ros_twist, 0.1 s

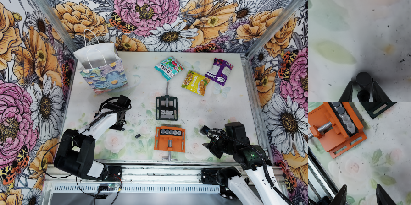R 163 -206 134, 27 38 -88, 82 -57 0, 42. L 260 256 16, 3 20 -98, 99 -14 0, 27. Camera 58 51 912, 35 0 -94, 4 -100 1

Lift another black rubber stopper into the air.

right_twist: {linear: {x: 0.000, y: 0.000, z: 0.000}, angular: {x: 0.00, y: 0.00, z: 0.00}}
right_gripper: {position: 0.042}
left_twist: {linear: {x: -0.004, y: 0.000, z: 0.001}, angular: {x: 0.00, y: 0.00, z: 0.00}}
left_gripper: {position: 0.028}
